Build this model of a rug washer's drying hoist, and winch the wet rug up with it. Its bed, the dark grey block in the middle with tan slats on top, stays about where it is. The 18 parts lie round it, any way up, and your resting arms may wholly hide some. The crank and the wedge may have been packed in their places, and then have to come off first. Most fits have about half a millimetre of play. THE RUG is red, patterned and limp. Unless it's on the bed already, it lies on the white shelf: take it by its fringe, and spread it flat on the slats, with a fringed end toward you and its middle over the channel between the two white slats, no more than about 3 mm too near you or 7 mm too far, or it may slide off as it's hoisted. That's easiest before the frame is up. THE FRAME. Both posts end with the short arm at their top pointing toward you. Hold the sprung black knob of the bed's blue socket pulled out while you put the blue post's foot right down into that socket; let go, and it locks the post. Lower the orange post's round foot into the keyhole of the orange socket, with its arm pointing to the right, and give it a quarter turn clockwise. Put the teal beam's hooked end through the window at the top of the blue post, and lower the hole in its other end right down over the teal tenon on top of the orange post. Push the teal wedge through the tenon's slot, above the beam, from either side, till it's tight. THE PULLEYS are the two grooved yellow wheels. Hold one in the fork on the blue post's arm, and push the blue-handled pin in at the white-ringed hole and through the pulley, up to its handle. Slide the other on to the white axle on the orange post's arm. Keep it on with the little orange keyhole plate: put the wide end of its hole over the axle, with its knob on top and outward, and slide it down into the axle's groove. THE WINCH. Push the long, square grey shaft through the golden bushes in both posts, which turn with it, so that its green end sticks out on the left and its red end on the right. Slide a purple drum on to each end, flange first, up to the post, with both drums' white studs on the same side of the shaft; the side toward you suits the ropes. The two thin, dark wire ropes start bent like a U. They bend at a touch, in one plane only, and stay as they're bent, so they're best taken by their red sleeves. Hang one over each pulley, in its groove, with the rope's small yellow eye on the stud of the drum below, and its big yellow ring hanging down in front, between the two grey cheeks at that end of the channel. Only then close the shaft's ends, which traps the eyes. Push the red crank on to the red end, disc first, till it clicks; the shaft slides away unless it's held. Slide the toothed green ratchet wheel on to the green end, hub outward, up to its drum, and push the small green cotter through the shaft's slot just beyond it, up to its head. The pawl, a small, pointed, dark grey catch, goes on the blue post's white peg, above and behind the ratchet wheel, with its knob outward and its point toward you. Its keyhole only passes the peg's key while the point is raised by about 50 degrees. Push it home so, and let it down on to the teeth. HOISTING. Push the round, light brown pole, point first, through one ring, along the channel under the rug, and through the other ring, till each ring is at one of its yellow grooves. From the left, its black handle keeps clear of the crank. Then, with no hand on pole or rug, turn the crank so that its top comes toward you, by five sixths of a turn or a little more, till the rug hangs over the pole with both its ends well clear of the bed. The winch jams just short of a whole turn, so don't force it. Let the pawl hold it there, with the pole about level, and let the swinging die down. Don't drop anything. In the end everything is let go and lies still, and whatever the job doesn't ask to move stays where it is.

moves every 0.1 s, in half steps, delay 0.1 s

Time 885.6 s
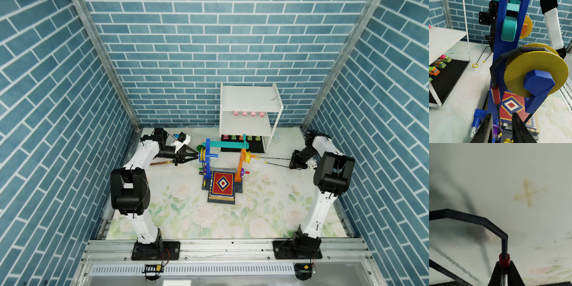C550 R608711381472596500477494403008 L485666364597525503506487401023

R502492500
R500504498
R502506498
R502506500
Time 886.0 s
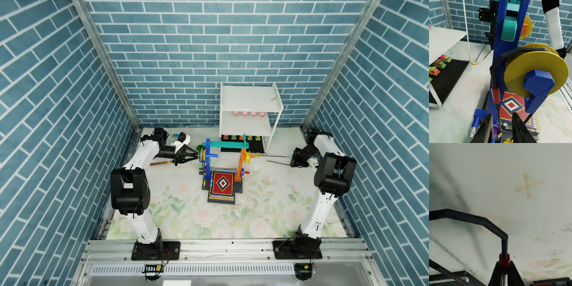C550 R608708381472596502477495403008 L485666364597525503506487401023

R502506500
R502506500
R502506500
R502506500
R502506500
R502504500
R502504500
R500504500
R500504500
R500504500
R500504500
R500504500
R500504500
R494494494510488499493
R487486491520476499493
R481474485530466500493
R477454491540460499493
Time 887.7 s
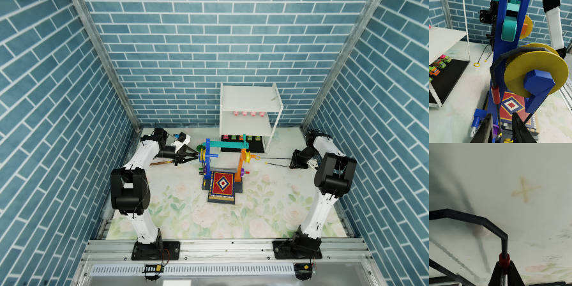C550 R608710378472596501483496402008 L485666364597525503506487401023

R476442502548456499493
R474444504550454499493
R472450504548454501493
R472454502546454501493
